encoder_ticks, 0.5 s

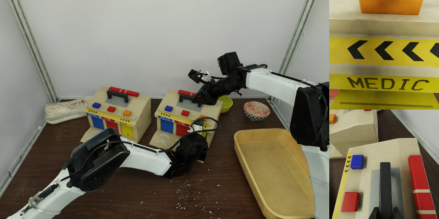R joints 20 127 114 -36 -33 -32, 505 -118 173, 32 69 -65, 91 -42 0, 14. L joints -61 149 104 22 -34 -15, 405 -128 43, 86 -39 -33, -40 -91 3, 0. Camera -177 16 669, 78 -1 -63, -1 -100 0
2277,3496,3342,1636,1671,1680,14,1358,3748,3232,2303,1664,1877,0

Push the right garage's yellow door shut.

2278,3505,3343,1632,1663,1677,0,1314,3639,3035,2366,1624,1871,0
